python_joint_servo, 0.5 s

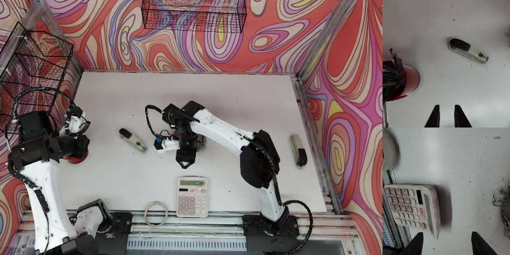R joints 51 119 104 -80 -15 -36, 210 13 112, -26 10 -96, 96 -7 -27, 53. L joints 25 55 65 -70 18 31, 218 344 238, 56 -10 -82, -18 -98 0, 15. Camera -123 -5 932, 50 0 -87, 1 -100 1
right.servo_j([0.885, 2.085, 1.821, -1.393, -0.257, -0.634])
right.gripper.move(0.053)
left.servo_j([0.440, 0.963, 1.142, -1.224, 0.320, 0.538])
left.gripper.move(0.015)

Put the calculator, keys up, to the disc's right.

right.servo_j([0.876, 2.103, 1.748, -1.439, -0.273, -0.732])
right.gripper.move(0.052)
left.gripper.move(0.016)
